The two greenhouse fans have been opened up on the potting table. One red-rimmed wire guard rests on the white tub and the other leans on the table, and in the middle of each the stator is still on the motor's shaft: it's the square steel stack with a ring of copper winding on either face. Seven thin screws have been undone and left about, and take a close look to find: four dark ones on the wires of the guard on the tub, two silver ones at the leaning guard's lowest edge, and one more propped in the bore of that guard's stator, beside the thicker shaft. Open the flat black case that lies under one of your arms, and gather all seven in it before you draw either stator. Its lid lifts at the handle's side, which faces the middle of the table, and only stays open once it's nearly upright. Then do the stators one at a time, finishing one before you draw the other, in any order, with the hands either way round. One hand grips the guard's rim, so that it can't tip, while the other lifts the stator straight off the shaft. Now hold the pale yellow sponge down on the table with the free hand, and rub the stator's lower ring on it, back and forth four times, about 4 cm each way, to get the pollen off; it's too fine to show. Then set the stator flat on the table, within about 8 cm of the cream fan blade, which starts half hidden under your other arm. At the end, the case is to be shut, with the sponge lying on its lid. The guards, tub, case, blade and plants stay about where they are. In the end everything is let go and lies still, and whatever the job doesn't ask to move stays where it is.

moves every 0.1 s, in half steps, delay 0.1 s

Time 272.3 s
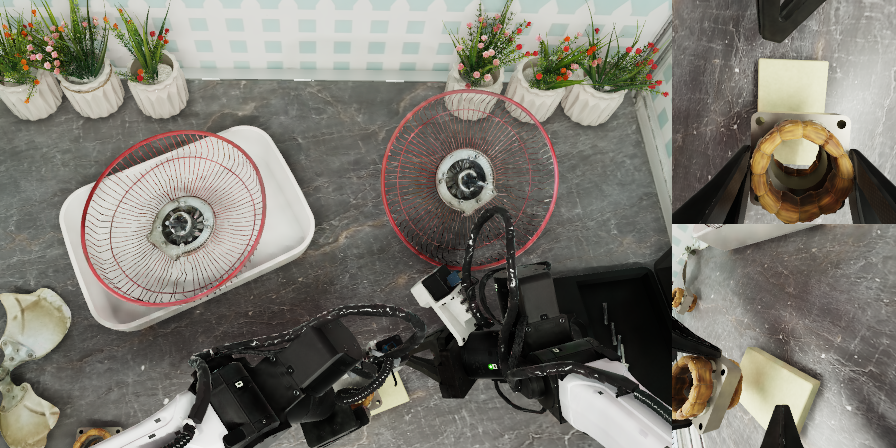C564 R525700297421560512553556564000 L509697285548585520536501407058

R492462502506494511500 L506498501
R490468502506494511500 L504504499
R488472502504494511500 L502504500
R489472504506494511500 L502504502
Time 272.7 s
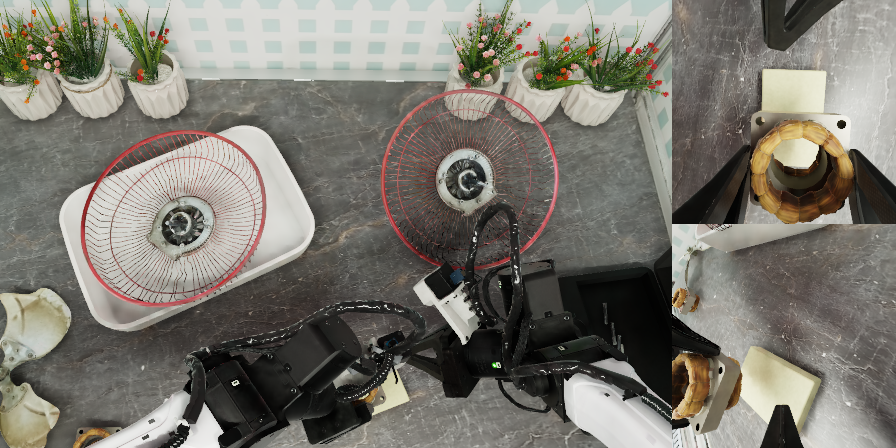C564 R526699297421561512553556563000 L510695285550584520536501407058

R489472504507494513500 L502504500
R489474504506496511500 L500504500
R493480504506496509500 L500506500
R495486505505498505500 L498506498
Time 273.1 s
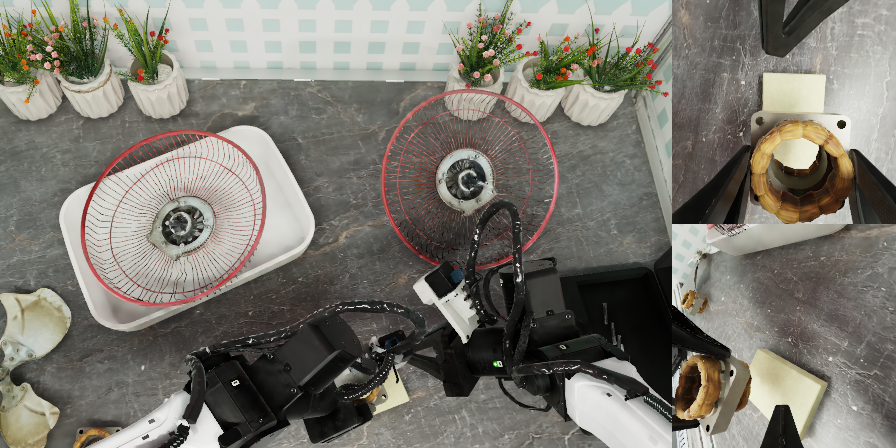C564 R525697297419558511550557565000 L510694286551584521536501407058

R497494505 L498508498
R499498504 L498508498
L498506498
L498508498
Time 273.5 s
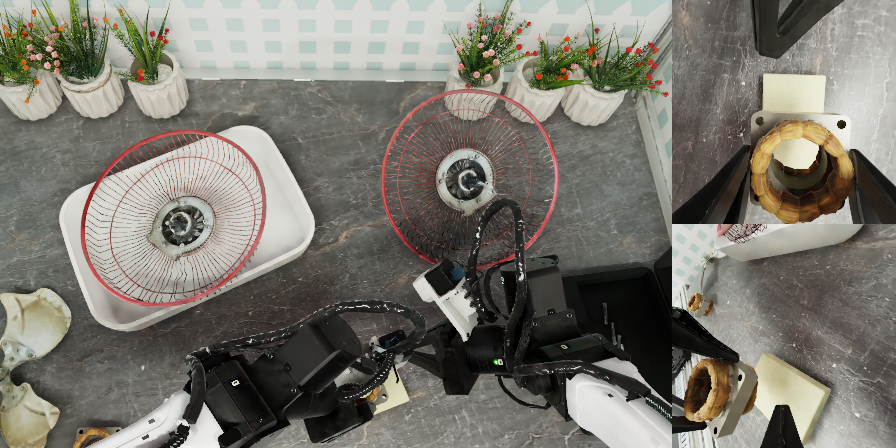C564 R524695298418556512548557566000 L511694286551583521536501407058

L498508498
L498506498
R509490502 L481508498498498502490
R518478507 L465510499498496502490
R535460511499504496514 L439510500498492502490
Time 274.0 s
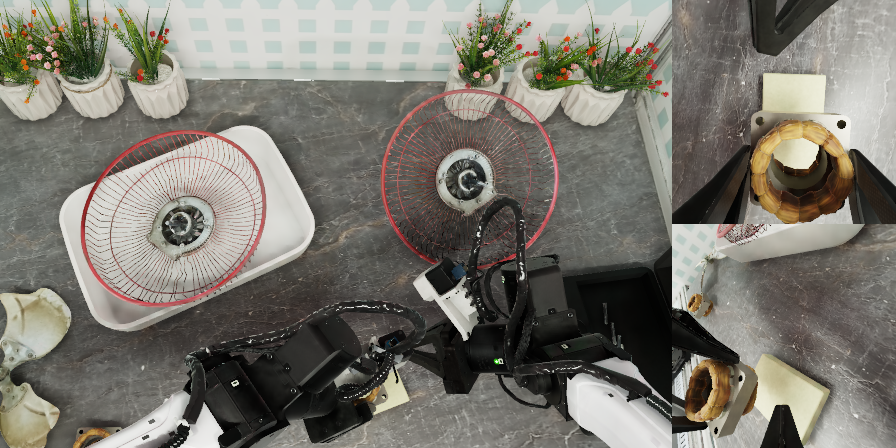C564 R525694298418556513549557567000 L510695286551584521536501407058

R545452511498504492506 L423502501500490500490
R555458510497508486506 L419488502504490497490
R560470506496510480500 L423482501505490495490
R566484505493514475508 L425486501503492495490
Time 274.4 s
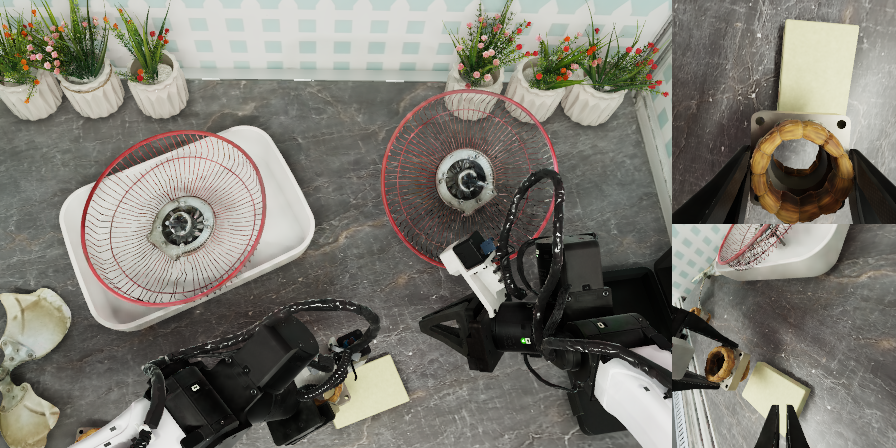C564 R531685304420556520553552567006 L497698286547585523542501409058

R571492508494518471507 L422494499502492498490
R574492512494518469510 L420500497500492500490
R576492512496520468507 L419502494500494500490
R578490513496520468509 L418504490498494500490
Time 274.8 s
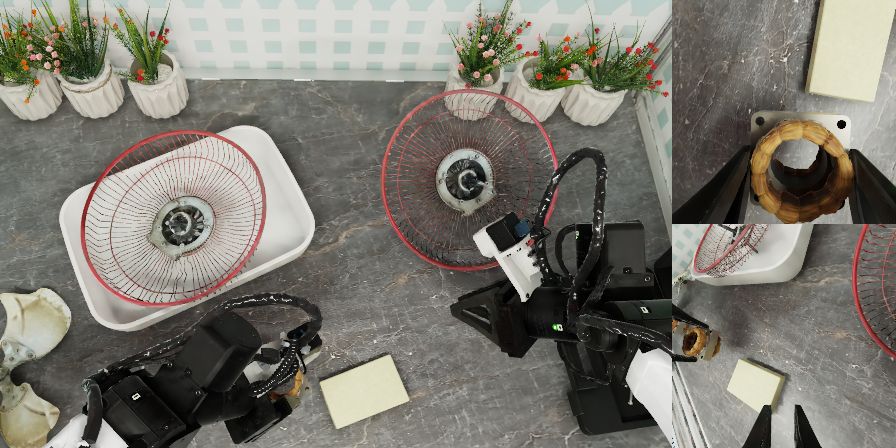C564 R542679309429564528564544563017 L485697287547584528548502413058

R578490511495520466506 L418506486496494503490
R578490511493520467509 L417508484495496503490
R578490511493522467507 L419510481495496503490
R582492510491522467509 L419512481494496501490
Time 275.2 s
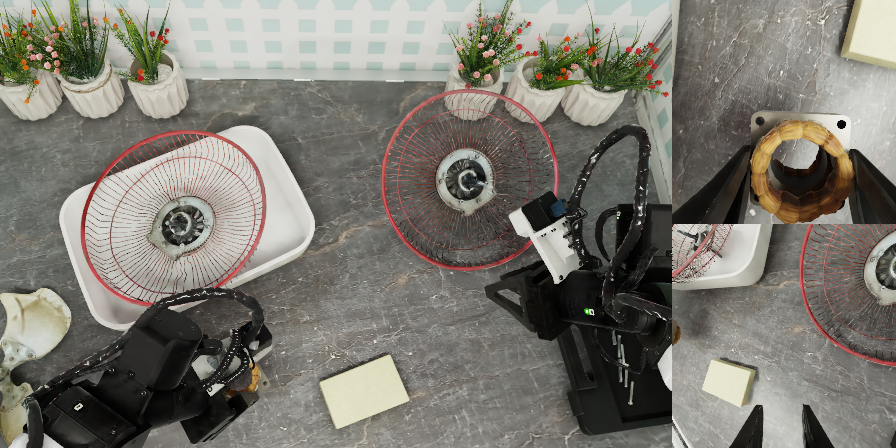C564 R553674313441572537576533556028 L471697288545583532555503416058

R581492508491522467506 L420514479492498502490
R583492508489522467509 L422514477492498502490
R581496508488522468507 L426514476492500502490
R583500508486522468510 L427514472492502500490
